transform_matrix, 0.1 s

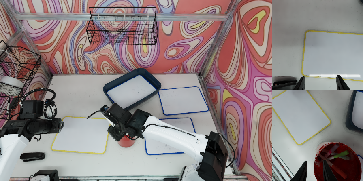R 208 20 188, 34 40 -85, 76 -65 0, 29. L 238 309 172, 49 0 -87, 1 -100 0, 52. Camera -120 -74 868, 63 0 -77, -1 -100 0
right matrix: 0.555 0.757 0.344 0.208 0.643 -0.653 0.399 0.020 0.527 -0.001 -0.850 0.188; gripper: 0.029
left matrix: 0.874 0.007 0.486 0.238 0.005 -1.000 0.005 0.309 0.486 -0.002 -0.874 0.172; gripper: 0.052

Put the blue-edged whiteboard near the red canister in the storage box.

right matrix: 0.555 0.763 0.331 0.204 0.655 -0.646 0.393 0.018 0.513 -0.002 -0.858 0.190; gripper: 0.030
left matrix: 0.874 0.005 0.485 0.238 0.003 -1.000 0.005 0.309 0.485 -0.003 -0.874 0.172
